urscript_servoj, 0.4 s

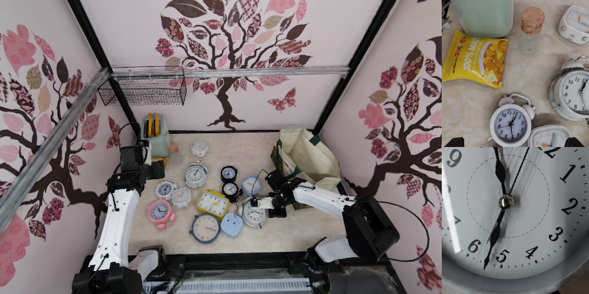R joints 29 84 44 -44 -8 -57, 201 -166 46, 2 17 -99, 100 -7 0, 43. L joints 7 65 63 -45 2 2, 317 332 250, 69 4 -72, 6 -100 0, 70. Camera -116 60 891, 64 -1 -77, -2 -100 -1
servoj([0.5011, 1.4700, 0.7659, -0.7696, -0.1366, -0.9943]) # right
rq_move(132) # right
servoj([0.1265, 1.1284, 1.0922, -0.7802, 0.0414, 0.0311]) # left
rq_move(59) # left

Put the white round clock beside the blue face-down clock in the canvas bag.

servoj([0.5042, 1.4804, 0.7406, -0.7536, -0.1424, -0.9848]) # right
rq_move(136) # right
rq_move(57) # left
